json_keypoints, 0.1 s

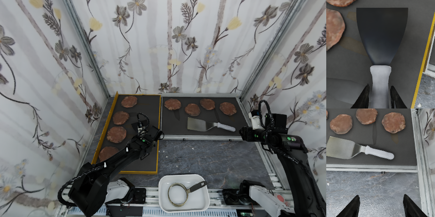R 259 -325 229, 64 1 -77, 1 -100 0, 62. L 268 227 103, 57 21 -79, 35 -94 0, 30. Camera -133 106 867, 65 1 -76, 1 -100 -1
{"right": {"points": [182.1, -325.6, 321.2, 258.6, -283.8, 229.2, 259.1, -365.6, 228.8]}, "left": {"points": [199.5, 201.8, 197.8, 277.1, 203.9, 103.0, 259.6, 251.1, 103.1]}}

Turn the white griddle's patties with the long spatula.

{"right": {"points": [182.2, -325.6, 321.4, 258.7, -283.5, 229.4, 259.3, -365.9, 229.0]}, "left": {"points": [198.5, 202.4, 166.7, 269.8, 219.3, 71.2, 262.7, 238.0, 71.3]}}
